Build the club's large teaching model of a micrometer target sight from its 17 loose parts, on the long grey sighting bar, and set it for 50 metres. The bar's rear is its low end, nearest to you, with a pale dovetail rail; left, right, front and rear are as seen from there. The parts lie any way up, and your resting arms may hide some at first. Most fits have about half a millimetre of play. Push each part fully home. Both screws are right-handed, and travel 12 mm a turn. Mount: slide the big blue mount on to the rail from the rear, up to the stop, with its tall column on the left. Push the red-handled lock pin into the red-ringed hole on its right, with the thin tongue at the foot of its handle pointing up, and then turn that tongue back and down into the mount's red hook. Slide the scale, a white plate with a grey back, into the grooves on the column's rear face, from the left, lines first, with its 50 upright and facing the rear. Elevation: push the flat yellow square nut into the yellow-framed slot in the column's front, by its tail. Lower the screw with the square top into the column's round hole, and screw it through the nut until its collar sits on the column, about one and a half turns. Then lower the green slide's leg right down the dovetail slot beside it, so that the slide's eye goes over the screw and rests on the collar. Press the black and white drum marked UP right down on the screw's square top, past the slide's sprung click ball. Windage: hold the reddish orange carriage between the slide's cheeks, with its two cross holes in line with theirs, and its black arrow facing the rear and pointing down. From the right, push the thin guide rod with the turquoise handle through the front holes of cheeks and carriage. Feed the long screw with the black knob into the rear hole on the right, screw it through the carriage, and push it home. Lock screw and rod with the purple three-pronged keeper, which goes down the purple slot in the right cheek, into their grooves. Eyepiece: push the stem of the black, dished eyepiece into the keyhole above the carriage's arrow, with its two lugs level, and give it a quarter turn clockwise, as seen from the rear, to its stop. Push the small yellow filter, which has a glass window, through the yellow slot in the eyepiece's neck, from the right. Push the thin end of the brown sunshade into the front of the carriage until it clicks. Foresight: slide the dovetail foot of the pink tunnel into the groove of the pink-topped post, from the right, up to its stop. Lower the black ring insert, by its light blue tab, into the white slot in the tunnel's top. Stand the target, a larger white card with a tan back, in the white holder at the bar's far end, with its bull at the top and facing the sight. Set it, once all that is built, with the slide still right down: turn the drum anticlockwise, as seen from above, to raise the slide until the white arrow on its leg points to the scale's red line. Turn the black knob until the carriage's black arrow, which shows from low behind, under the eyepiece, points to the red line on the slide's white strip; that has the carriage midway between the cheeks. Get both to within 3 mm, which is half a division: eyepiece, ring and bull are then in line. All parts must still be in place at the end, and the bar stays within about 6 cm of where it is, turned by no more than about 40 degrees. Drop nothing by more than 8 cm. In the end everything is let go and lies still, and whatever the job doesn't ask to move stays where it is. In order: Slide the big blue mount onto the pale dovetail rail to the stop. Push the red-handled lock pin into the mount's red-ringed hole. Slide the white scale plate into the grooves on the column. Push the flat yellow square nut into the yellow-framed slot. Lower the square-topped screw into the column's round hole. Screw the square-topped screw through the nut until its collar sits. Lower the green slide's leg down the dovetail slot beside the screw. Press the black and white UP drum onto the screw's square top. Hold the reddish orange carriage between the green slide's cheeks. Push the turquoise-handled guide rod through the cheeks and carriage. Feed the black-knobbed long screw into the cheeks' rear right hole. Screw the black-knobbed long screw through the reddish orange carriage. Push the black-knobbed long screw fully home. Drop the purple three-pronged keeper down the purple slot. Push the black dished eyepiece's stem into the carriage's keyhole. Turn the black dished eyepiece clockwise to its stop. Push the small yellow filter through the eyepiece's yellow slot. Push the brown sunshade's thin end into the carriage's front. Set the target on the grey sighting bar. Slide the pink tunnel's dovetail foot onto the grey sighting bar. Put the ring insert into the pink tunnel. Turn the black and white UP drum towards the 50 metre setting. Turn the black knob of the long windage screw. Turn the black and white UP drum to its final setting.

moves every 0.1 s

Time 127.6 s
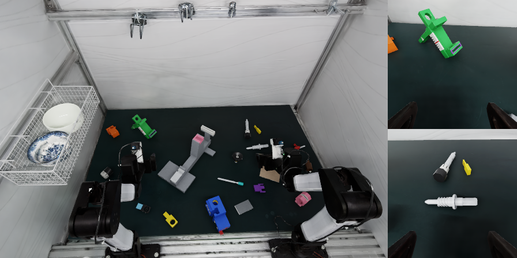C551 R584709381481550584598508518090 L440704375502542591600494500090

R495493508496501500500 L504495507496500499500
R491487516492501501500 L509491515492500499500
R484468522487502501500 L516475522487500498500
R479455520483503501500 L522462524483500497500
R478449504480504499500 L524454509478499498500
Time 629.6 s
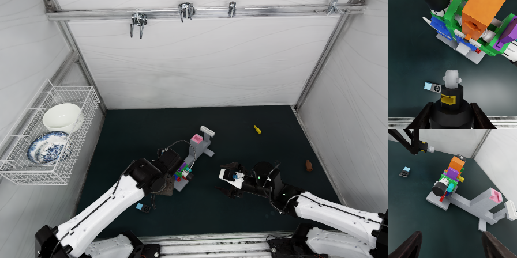C551 R521680335417537543529464589075 L466681328492592539599513489048

L495495519511524513490
L497495520511524513490
L498496521511522512490
L498497520511521512490
L499497520511520511490
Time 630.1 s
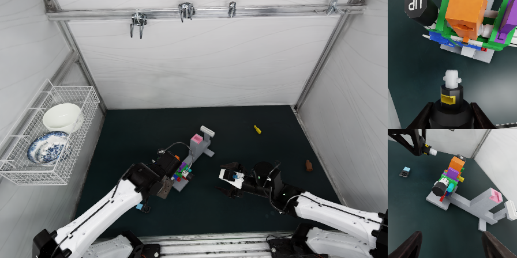C551 R521680335417537543529464589075 L463682331488588546588531464048

L501496519511517509490
L502496519510514507490
L503496518510512506490
L504496518509511505490
L504496517509510505490
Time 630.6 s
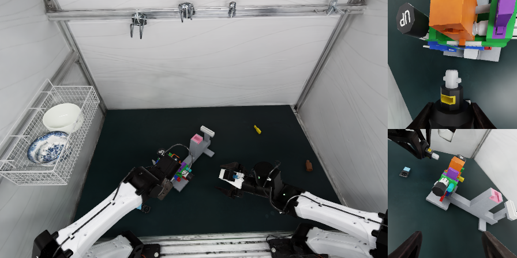C551 R521680335417537543529464589075 L462685334486585551577542451048

L505495518509510504490
L505494516508507502490
L506494516508505501490
L508493517507504500490
L509495518507504500490
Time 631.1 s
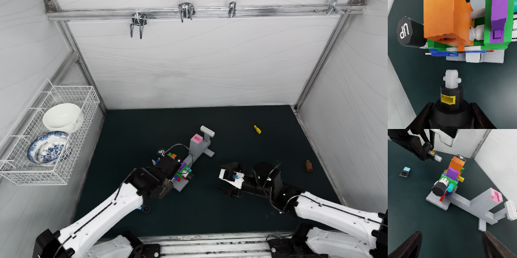C551 R521680335417537543529464589075 L463685337486582555570548447048

L509496517506504500490
L507495515506503499490
L506494512506501498490
L505494511505501498490
L505495510505500498490
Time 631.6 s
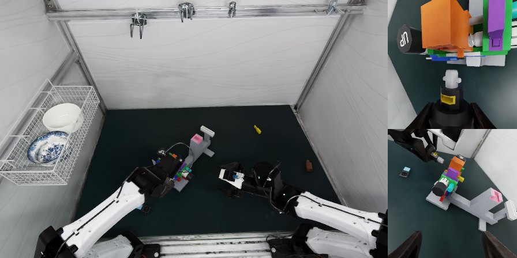C551 R521680335417537543529464589075 L464685338486582556568549446048

L505495509505500498490
L504495508504500498490
L503497506503500498490
L501498503
hold
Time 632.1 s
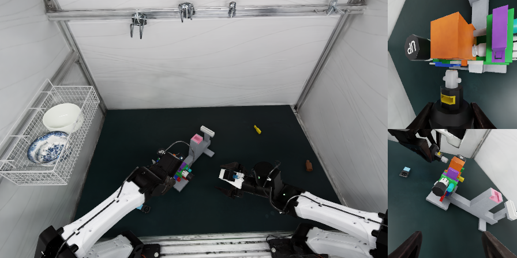C551 R521680335417537543529464589075 L465684341488579560569550448048

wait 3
L502500500
L503499502500501501490
L505499503
L506498504
L507497505
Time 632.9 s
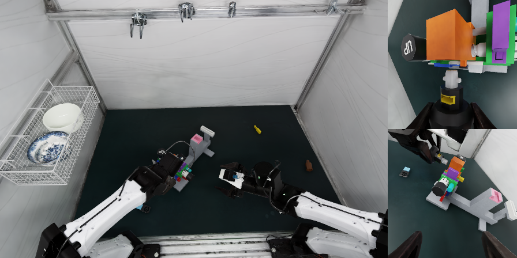C551 R521680335417537543529464589075 L465685341487580559568550447048

L507494506500501499490
L507492506
L508491507
L508492505
L507493504
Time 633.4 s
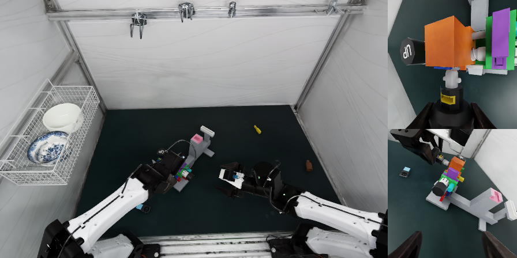C551 R521680335417537543529464589075 L466685342486580558568551446048

L506493503
L506493503
L506493503
L506493503
L506494502
L504497501
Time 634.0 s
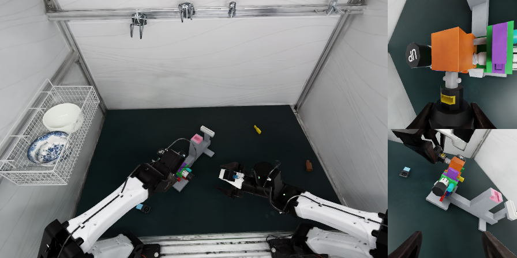C551 R521680335417537543529464589075 L466684343487580559568550447048

L502500500
hold
hold
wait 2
L501500500
L502499501
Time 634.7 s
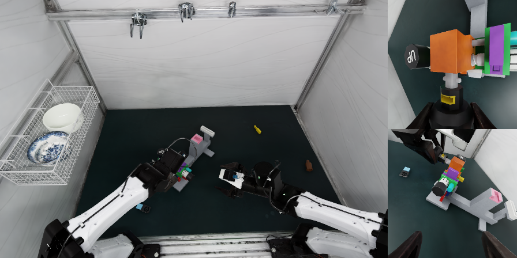C551 R521680335417537543529464589075 L467684343488580559568550446048

L503499503
L504498504500498500490
L505498504
L506498504501497499490
L505498504501497499490
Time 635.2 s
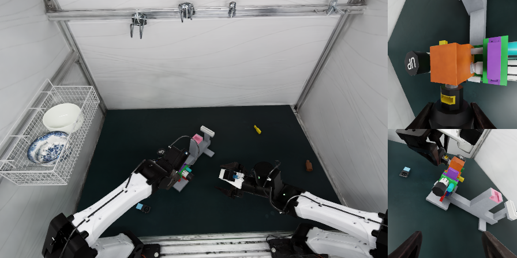C551 R521680335417537543529464589075 L469683345488580558569549447048

L505497505502498499490
L504497505
L504497506502498499490
L505496507503498499490
L504496506503498499490
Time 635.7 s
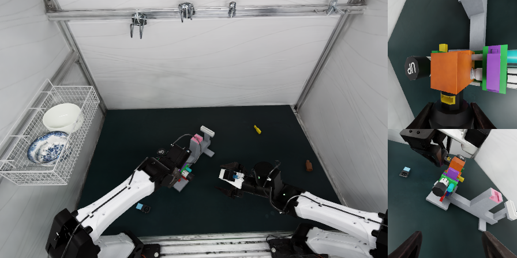C551 R521680335417537543529464589075 L470683346487580558569549447048

L503497505503499499490
L503497504503499498490
L503497504503499498490
L503497504503499498490
L503497504502499498490
L503497504502499499490
L503497503
L502497503
